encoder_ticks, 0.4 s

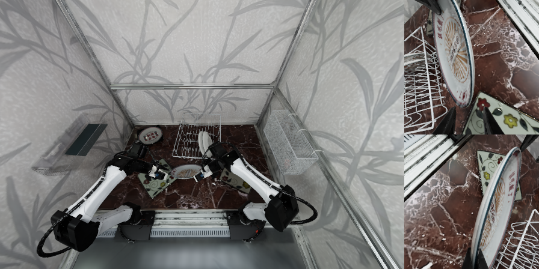R joints 35 75 61 -51 -35 -89, 185 -57 195, -4 68 -74, 75 51 42, 4. L joints -17 63 55 -60 39 96, 186 135 205, 9 -69 -72, -83 35 -44, 30. Camera -127 -72 905, 64 1 -77, 0 -100 -1
2445,2899,2740,1473,1651,1035,4,1852,2762,2679,1365,2496,3143,30

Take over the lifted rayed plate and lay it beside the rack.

2382,2721,2710,1380,1678,1009,0,1858,2786,2697,1346,2505,3112,29
